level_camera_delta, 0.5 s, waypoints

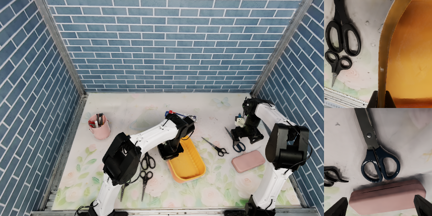R 431 817 456, 2 98 -19, 99 0 10, 84. L 41 798 358, -10 99 -12, 93 13 34, 6. Camera 887, 1 77 64, 100 -2 0

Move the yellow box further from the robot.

R500499501500502500501 L471492594511524487496
